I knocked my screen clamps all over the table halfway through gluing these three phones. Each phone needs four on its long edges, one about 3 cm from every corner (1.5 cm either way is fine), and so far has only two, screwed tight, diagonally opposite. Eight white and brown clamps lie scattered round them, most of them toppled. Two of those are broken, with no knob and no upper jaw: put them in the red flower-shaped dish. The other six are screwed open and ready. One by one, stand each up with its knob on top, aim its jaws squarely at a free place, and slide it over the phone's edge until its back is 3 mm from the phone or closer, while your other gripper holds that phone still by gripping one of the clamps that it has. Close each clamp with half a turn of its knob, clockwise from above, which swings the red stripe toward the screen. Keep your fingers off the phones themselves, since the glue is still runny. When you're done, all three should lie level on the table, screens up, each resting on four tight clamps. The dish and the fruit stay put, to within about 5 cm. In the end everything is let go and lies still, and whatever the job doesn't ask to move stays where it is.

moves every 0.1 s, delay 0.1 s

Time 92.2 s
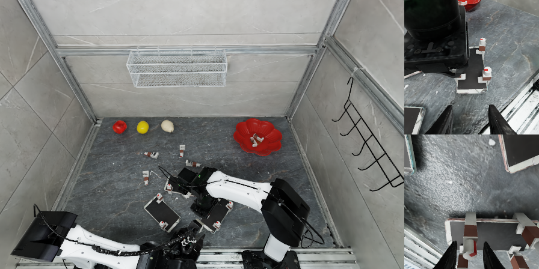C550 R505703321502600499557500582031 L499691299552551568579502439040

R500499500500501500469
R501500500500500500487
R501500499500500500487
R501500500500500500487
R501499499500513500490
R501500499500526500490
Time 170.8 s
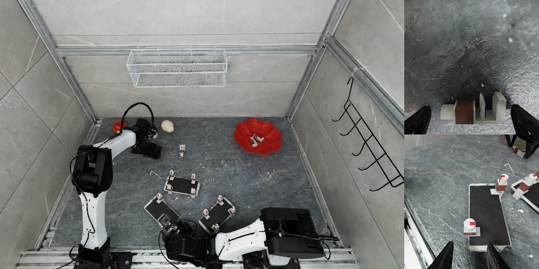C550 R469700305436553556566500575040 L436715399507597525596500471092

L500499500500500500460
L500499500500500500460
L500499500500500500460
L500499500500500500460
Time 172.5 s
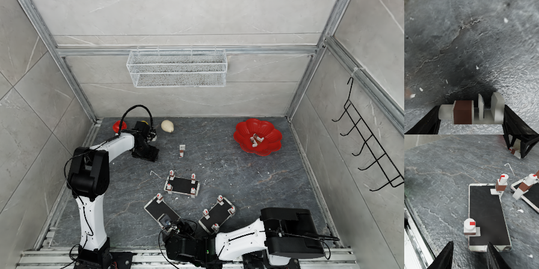C550 R469700305436553556566500575040 L436715393507597524596499473067

hold
hold
hold
hold
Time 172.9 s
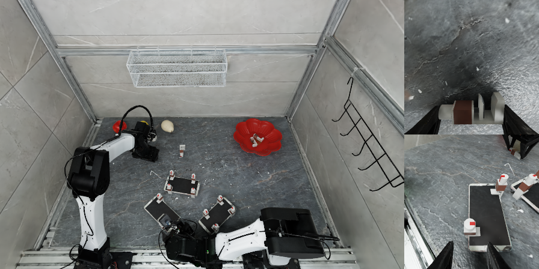C550 R469700305436553556566500575040 L436715394508597524596499473067

L500499500500499501527
L500498500500501500527
L498480493497501501524
L496462487495500501500
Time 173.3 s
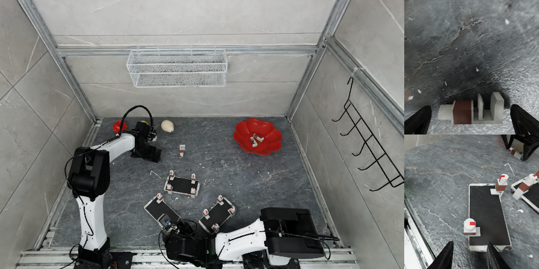C550 R469700305436553556566500575040 L436716393507597524597499474092

L495463484486483499500
L494468484480466496500
L495479487477448493482
L495499483472438490482
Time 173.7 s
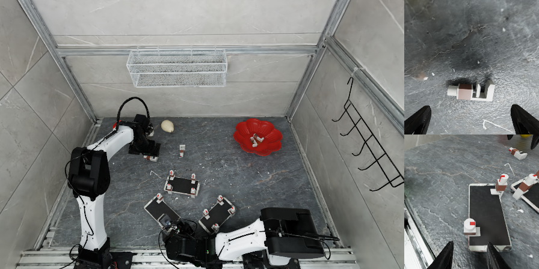C550 R469700305436553556566500575040 L437704394506598517600495497085

L496509480469431488471
L494506483470427487481
L493502492474426487478
L494501498477426487487
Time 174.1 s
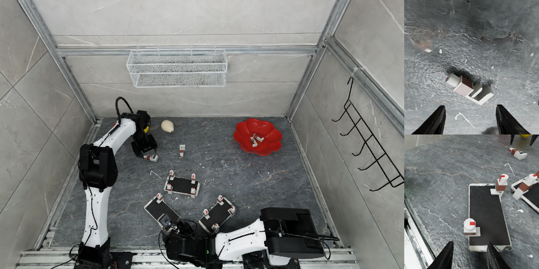C550 R469700305436553556566500575040 L436707394513599499579490560052

L495515500482437490493
L496528501485449493500
L497527498489467496500
L497523496492481498500
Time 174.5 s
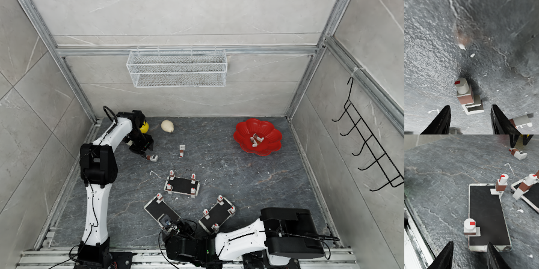C550 R469700305436553556566500575040 L435712396520598497537495593045

L496512494494490499500
L496505493495494499500
L496503492495496499500
L496503491495497499500
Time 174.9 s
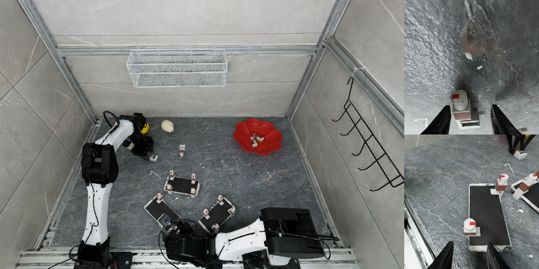C550 R469700305436553556566500575040 L435715396520598498531496595045

L496503491495498499500
L495502491495498499500
L496502492495499499500
L496502492495499499500
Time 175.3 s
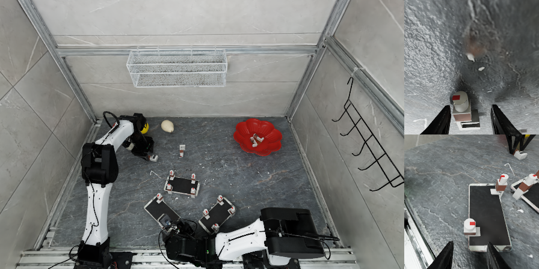C550 R469700305436553556566500575040 L435715396520598497530496595045

L496501492496499499500
L496501494496499499500
L498502496
L500502497
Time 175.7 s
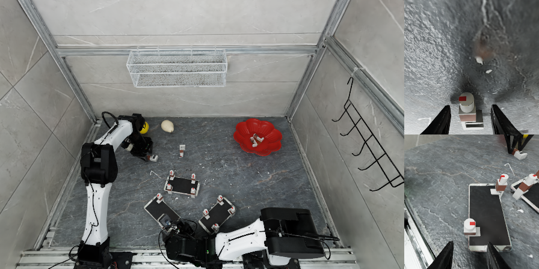C550 R469700305436553556566500575040 L434715394521598494528500596045

hold
L502498502
L501497503
L501497503
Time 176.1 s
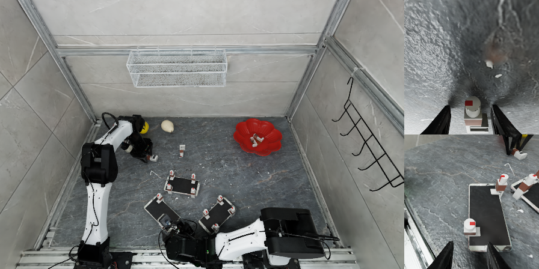C550 R469700305436553556566500575040 L434716394521597493528501596045

L501498501
hold
hold
hold
L500500500501500500460
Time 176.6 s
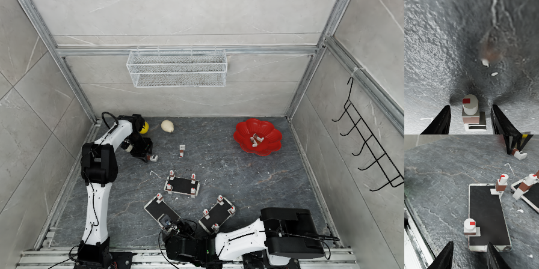C550 R469700305436553556566500575040 L434716394522597493528501596045

L500499500501500500460
L500500500501500500476
L500500500501500500484
L500500500501500500484
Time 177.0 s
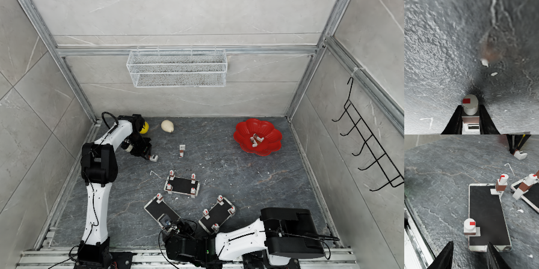C550 R469700305436553556566500575040 L434716394522597493528500596017

L500500500500500500485
L498494498500500502490
L496488497499500503490
L489472500507501509490
L483457502515502516490
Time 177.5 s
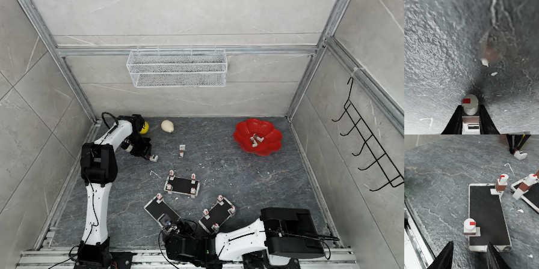C550 R469700305436553556566500575040 L433715394520598493528501596017

L474453494525503527490
L470453489532505536490
L468460478534506542490
L466465477535505545490
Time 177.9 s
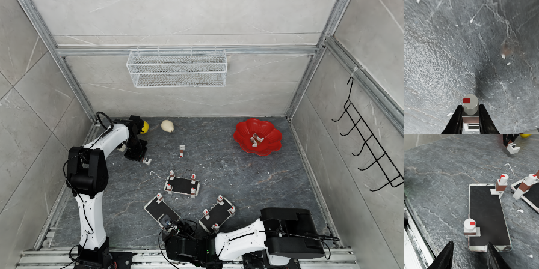C550 R469700305436553556566500575040 L426706382493599510536493593017

L464467474535504546490
L463464472535504547490
L465460470536504547490
L467457467536504547490
